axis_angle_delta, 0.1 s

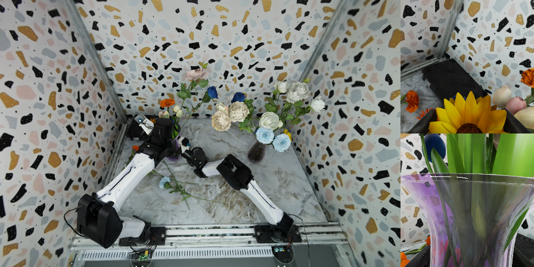R 431 202 149, 53 78 33, 82 -57 1, 75. L 400 272 315, 84 47 -26, 54 -72 43, 63. Camera -130 61 881, 64 -2 -76, -2 -100 1

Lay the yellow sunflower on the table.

right position: 0.0 0.0 0.0; rotation: -0.31 -0.89 -0.34 0.1; gripper: 6.9
left position: -0.4 0.0 2.5; rotation: 0.93 -0.37 -0.05 1.9; gripper: 5.7
